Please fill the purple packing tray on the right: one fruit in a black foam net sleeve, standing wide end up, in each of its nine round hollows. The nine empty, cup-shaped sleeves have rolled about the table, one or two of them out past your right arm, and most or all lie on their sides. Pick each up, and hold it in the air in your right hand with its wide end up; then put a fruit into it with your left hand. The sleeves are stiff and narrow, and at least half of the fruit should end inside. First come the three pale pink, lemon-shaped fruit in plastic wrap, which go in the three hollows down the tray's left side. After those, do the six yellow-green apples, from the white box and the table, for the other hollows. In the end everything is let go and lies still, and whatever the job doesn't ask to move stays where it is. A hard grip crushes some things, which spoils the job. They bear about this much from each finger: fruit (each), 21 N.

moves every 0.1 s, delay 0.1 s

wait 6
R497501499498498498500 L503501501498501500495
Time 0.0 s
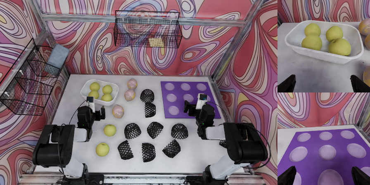C552 R594693391502530595600506496095 L443700385501541591600503498095

R493502498497497497500 L507502501495503500495
R487506495492493492500 L514505502488506500500
R480508492488490488500 L520504504483509501500
R476503492487487486500 L526490513486511501500
R475498494488486485500 L529483517489512501500
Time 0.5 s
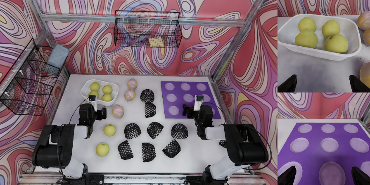C552 R591698388499541591600499502095 L447701386505551586600502493091

R480496496491488486500 L525485514491510501500
R479496495491488486500 L524486516494509501500
R478496494491487485500 L525489520495507502500
R482492496493489487500 L522492519496506502500
R481488496493488486500 L522498522496504503500
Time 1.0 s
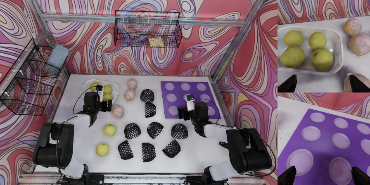C552 R582699386492554584597485519095 L457692395514555582598502482091

R479488495492487484500 L521504523496501504500
R475488495491485482500 L524507527496499505500
R474488494491484481500 L527506529496498505500
R476490492490484480500 L525505529496497504500
R477492491489484480500 L524504529496497503500
